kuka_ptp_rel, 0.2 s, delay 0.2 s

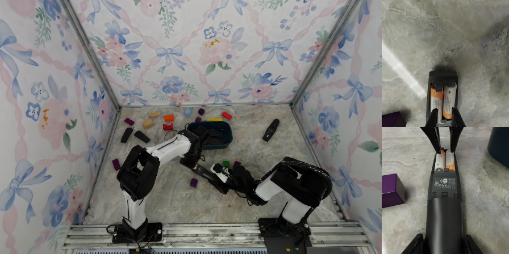R joints 47 100 15 54 -8 -5, 224 -33 16, 49 71 -50, 83 -56 0, 39. L joints -41 110 80 -54 -4 -100, 293 69 53, 12 -1 -99, 84 -53 11, 15. Camera -118 68 882, 61 0 -80, -3 -100 -2

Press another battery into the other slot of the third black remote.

R: GRIP(0.0)
L: PTP_REL {A1 -0.04, A2 0.02, A3 0.01, A4 0.04, A5 -0.06, A6 0.22}
L: GRIP(5.9)
